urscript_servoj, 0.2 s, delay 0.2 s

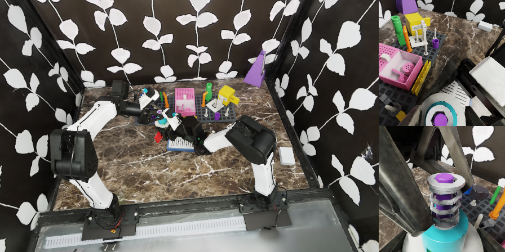R joints 44 112 51 50 -3 -1, 360 84 132, 64 74 -21, 76 -65 -1, 75. L joints -11 100 77 -37 56 47, 368 95 193, 11 -87 -49, -97 -21 15, 47. Camera -160 3 880, 55 -4 -84, -9 -100 -1
servoj([0.7766, 1.9554, 0.8941, 0.8744, -0.0510, -0.0137]) # right
rq_move(41) # right
servoj([-0.1843, 1.7528, 1.3443, -0.6487, 0.9701, 0.8145]) # left
rq_move(122) # left

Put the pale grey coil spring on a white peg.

rq_move(159) # right
servoj([-0.1833, 1.7572, 1.3444, -0.6393, 0.9608, 0.8044]) # left
rq_move(126) # left
